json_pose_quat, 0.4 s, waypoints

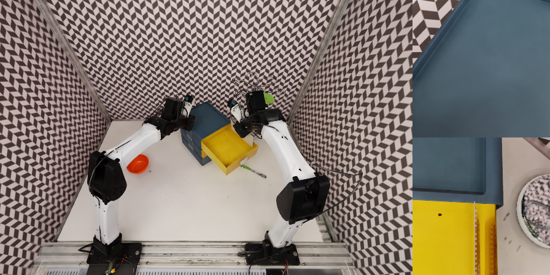R 438 -196 272, 59 22 -78, 59 -77 23, 1. L 523 21 235, 73 -39 -57, -47 -88 0, 5. Camera -118 -63 870, 64 1 -77, 1 -100 -1
{"right": {"position": [0.438, -0.196, 0.272], "rotation": [0.004, 0.880, 0.340, 0.333], "gripper": 0.001}, "left": {"position": [0.523, 0.021, 0.235], "rotation": [0.111, 0.859, -0.216, 0.450], "gripper": 0.005}}

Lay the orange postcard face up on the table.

{"right": {"position": [0.400, -0.170, 0.335], "rotation": [0.039, 0.813, 0.440, 0.379], "gripper": 0.000}, "left": {"position": [0.511, 0.028, 0.209], "rotation": [0.108, 0.867, -0.219, 0.436]}}
